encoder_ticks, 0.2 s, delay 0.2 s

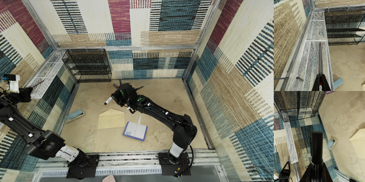R joints 49 95 86 -17 -5 91, 328 87 289, 52 73 -44, -32 -31 -89, 16. L joints 58 87 110 -61 49 35, 298 532 418, 91 5 -41, 2 -100 -7, 4. Camera -132 -74 906, 63 1 -78, -2 -100 -2
2609,3125,3021,1856,1994,3082,16,2705,3035,3305,1349,2602,2444,4

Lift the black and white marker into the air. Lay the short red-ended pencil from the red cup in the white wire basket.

2609,3125,3021,1856,1994,3082,0,2668,3051,3286,1399,2557,2405,0
